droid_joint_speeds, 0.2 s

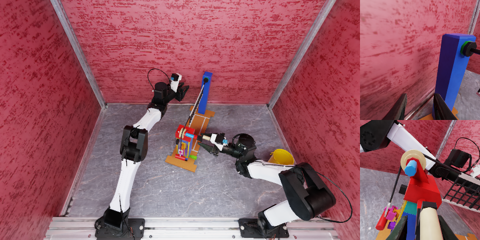R joints 22 87 32 56 -45 -20, 315 -47 221, 38 92 0, 86 -36 37, 36. L joints -16 147 128 20 30 -1, 662 27 246, 70 -72 1, -72 -70 1, 35. Camera -127 61 893, 64 -1 -77, 0 -100 1

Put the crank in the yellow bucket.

[0.00, 0.00, 0.01, 0.00, 0.00, 0.00, 0.59, 0.00, 0.00, 0.00, 0.00, 0.00, 0.00, 0.60]
